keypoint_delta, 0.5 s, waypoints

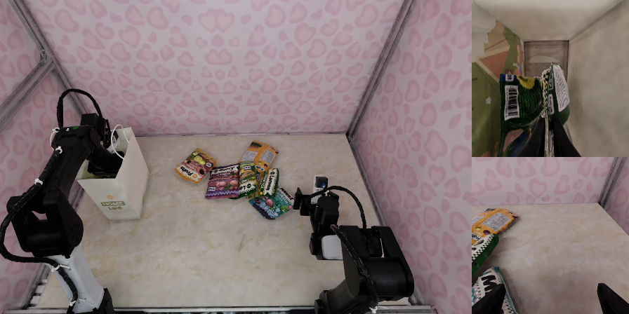R 256 789 500, 7 32 94, 100 -1 -7, 93. L -414 718 540, 1 97 26, 100 -2 6, 11. Camera 880, -1 77 64, 100 1 0

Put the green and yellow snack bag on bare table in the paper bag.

R500500500 L499497498497500501506500502
